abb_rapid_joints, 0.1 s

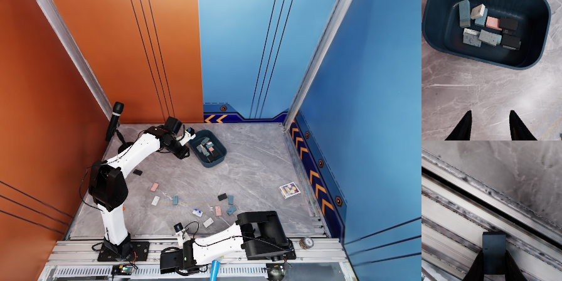R joints 98 105 60 -37 18 67, 3 37 8, 29 18 -94, 49 -87 -1, 23. L joints -26 112 99 -53 10 16, 407 70 148, 29 -33 -90, -71 -70 3, 44. Camera -126 -61 874, 64 0 -76, -1 -100 -1
T_ROB_R: MoveAbsJ [98.4,105.2,60.4,-36.9,17.6,67.4], vmax, fine, tool0;
T_ROB_R: g_MoveTo 23.2;
T_ROB_L: MoveAbsJ [-26.3,111.8,99.1,-52.7,10.5,16.2], vmax, fine, tool0;
T_ROB_L: g_MoveTo 43.6;

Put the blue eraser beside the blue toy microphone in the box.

T_ROB_R: MoveAbsJ [98.4,106.4,61.2,-37.9,16.9,67.3], vmax, fine, tool0;
T_ROB_R: g_MoveTo 10.9;
T_ROB_L: MoveAbsJ [-23.1,99.8,78.2,-45.6,6.1,10.5], vmax, fine, tool0;
T_ROB_L: g_MoveTo 43.0;
